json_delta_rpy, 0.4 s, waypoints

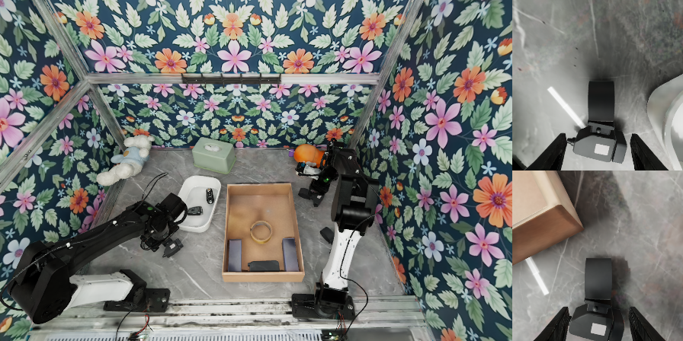R 428 -310 70, 13 32 -94, 92 -39 -1, 57. L 191 259 74, 21 26 -94, 81 -58 2, 62. Camera -157 -83 882, 64 1 -77, 3 -100 1

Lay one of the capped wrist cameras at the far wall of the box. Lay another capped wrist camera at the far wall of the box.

{"right": {"position": {"x": 2.6, "y": 5.6, "z": -51.5}, "rotation": {"roll": -0.9, "pitch": -1.4, "yaw": 0.0}}, "left": {"position": {"x": 8.3, "y": 4.4, "z": -54.4}, "rotation": {"roll": -0.3, "pitch": -0.4, "yaw": 1.0}}}
